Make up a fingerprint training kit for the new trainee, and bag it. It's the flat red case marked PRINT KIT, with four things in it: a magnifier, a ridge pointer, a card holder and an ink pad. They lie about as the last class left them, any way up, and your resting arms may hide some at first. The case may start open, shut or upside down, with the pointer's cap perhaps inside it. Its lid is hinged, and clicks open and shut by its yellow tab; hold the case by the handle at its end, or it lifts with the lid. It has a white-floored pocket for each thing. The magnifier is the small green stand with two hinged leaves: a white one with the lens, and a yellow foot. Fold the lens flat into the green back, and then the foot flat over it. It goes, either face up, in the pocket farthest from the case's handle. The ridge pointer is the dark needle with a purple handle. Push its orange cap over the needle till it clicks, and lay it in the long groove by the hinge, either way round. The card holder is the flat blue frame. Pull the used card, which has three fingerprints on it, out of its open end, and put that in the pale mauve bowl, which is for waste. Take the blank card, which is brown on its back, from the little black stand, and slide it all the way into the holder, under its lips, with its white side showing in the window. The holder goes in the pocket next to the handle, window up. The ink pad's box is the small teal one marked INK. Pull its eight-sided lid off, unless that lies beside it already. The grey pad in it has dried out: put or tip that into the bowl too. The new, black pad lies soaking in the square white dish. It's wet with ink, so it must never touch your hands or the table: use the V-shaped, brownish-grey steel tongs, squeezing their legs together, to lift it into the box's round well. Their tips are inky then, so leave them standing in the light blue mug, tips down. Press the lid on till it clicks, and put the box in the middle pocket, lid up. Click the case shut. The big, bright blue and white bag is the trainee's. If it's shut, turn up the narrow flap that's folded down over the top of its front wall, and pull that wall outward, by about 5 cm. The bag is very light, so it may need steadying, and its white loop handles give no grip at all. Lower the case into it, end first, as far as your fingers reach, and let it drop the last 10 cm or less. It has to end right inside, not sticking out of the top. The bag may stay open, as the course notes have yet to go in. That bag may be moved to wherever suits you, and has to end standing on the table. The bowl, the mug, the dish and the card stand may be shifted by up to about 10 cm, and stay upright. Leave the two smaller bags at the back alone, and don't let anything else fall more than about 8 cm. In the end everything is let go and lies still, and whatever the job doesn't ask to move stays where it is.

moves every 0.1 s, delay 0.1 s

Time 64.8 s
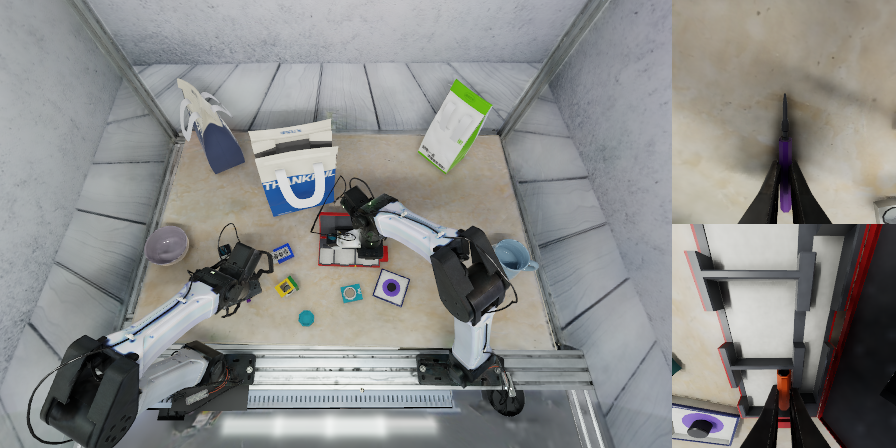C565 R522711327501600500504500600011 L435711301488597522592502540010

R499469500 L519462507501512494491
R492466504510494505490 L530461508500521490491
R484464508518490509490 L537463507498528489491
R477468509526484512490 L542466506497533487491
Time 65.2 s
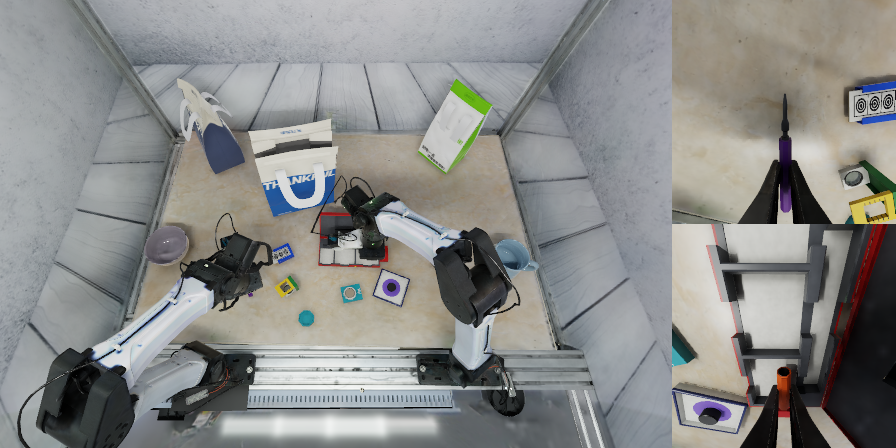C565 R523708325501600501503499600011 L440702304497597523595496530010

R472474511530480513490 L546468506497536487491
R469479515533479515490 L547475505497537486491
R467478520535479516490 L548479504497538486491
R463474524538478518490 L549484504498539485491
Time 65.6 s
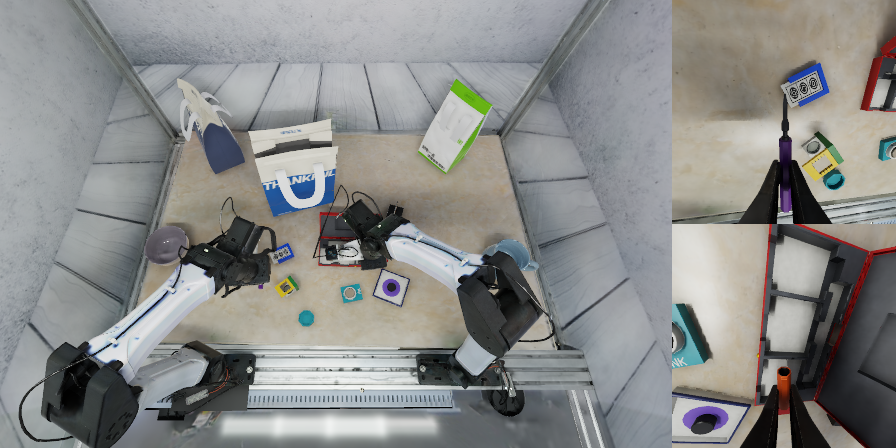C565 R519705322491597520486479597011 L451694307515597517599485500010

R460469526539478519490 L550487505499539484491
R458466526540478519490 L551491506499539483491
R457463527540478520490 L552494507500539482491
R457460526541478521490 L553495509501539481491
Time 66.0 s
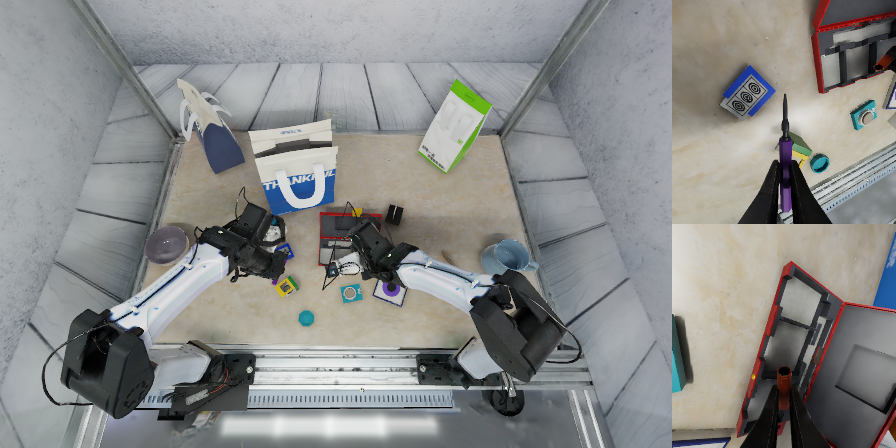C565 R514706323474587542470451582011 L464694309531595503590471468010

R456457525541477521490 L554495509502538480491
R455453522541476522490 L540491506503528484491
R453450520542476523490 L527488503503518488491
R460456517533482519490 L516486499503510492491
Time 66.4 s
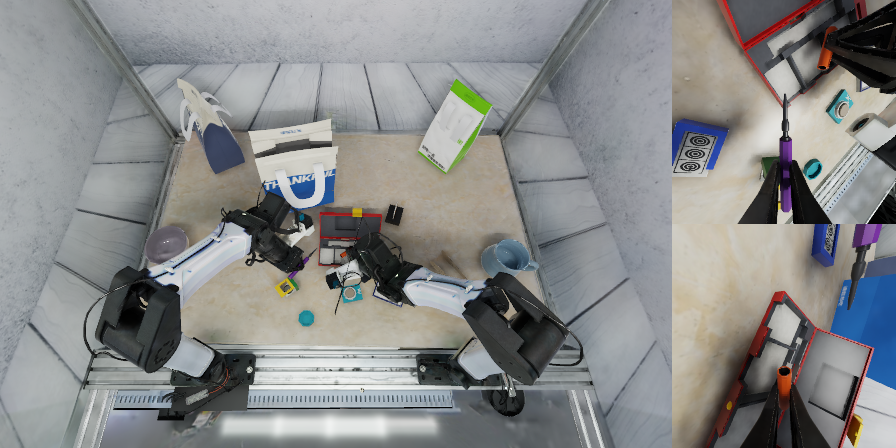C565 R507705326454567557463426557011 L475697312543590490572460443010

R470462514523488515490 L512487500502506494491
R477461512516493512490 L510489499501504496491
R482466510512495510490 L510490499501503496491
R486473508509497507490 L508492499501502497491
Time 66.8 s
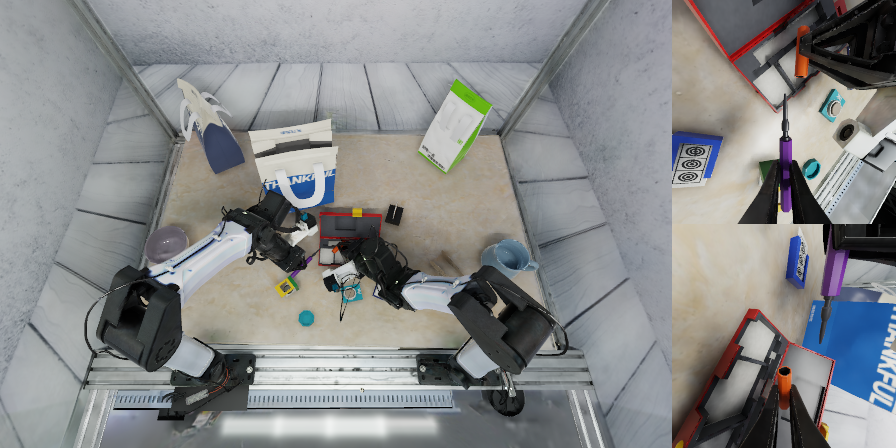C565 R501701329442553562465415540011 L477695312546588489567458439010

R488476507508497506490 L505495499
R490480506506498506490 L502497500
R491483505505499505490 L501497501
R493486504503499504490 L500498500
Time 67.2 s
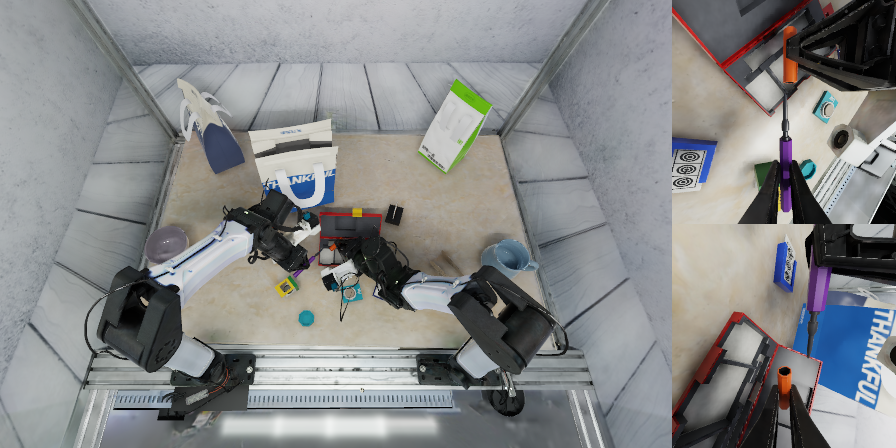C565 R499697330439548563467412535011 L479694312547587489565457438010

R495490503502500502490
R498495502
hold
hold
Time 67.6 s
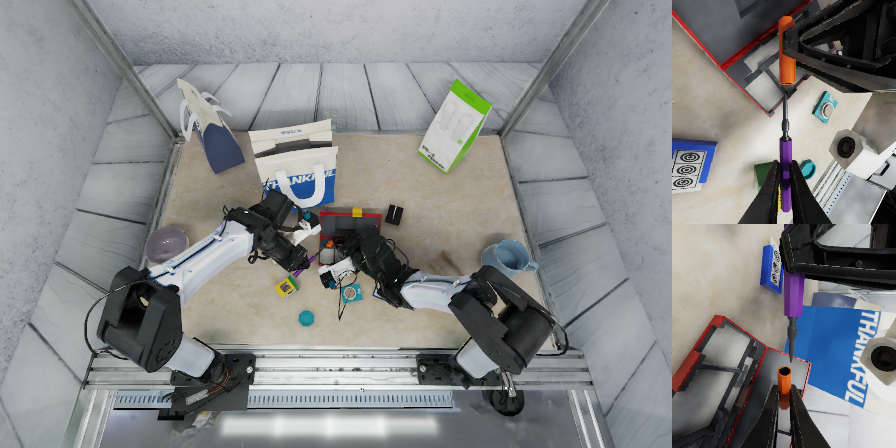C565 R498695331437545563469411532011 L479694312547587489565457438010

hold
R498498499
R496497498
R494496498499501501490
R497498500
R501501501498502500490
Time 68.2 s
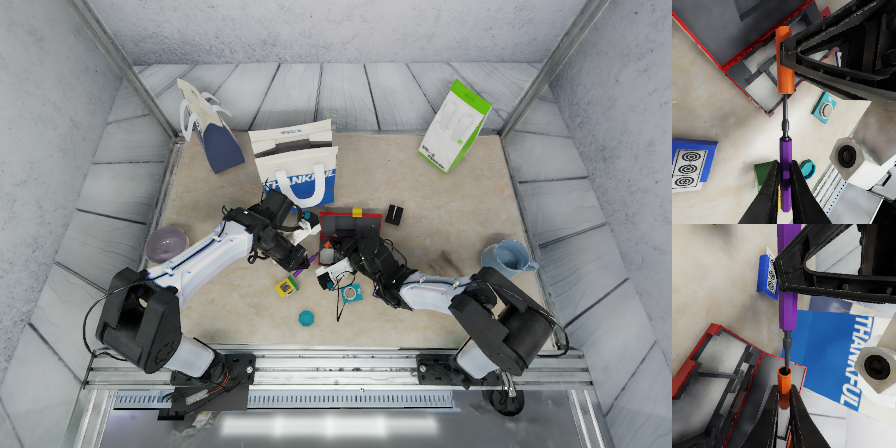C565 R495693330435544563469410531011 L479693312548587489565457437010

R503503501498502500490
R503503501498502499490
R503503501498503500490
R503503501498503499490
R503502501
